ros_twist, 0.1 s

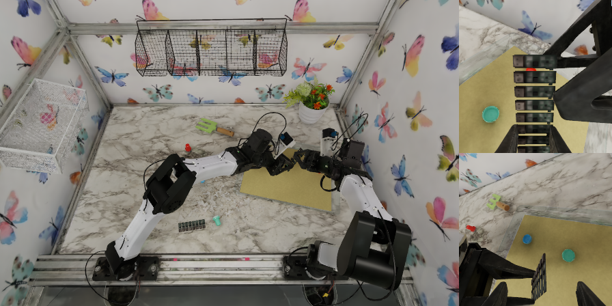R 340 -295 155, 71 44 -55, 17 -86 -48, 64. L 337 -245 110, 14 -87 -47, -92 -29 26, 31. Camera -142 -29 878, 57 0 -82, 0 -100 0

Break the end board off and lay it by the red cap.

right_twist: {linear: {x: -0.002, y: 0.000, z: -0.003}, angular: {x: 0.02, y: 0.02, z: -0.01}}
right_gripper: {position: 0.064}
left_twist: {linear: {x: 0.000, y: 0.000, z: 0.000}, angular: {x: 0.00, y: 0.00, z: 0.00}}
left_gripper: {position: 0.020}
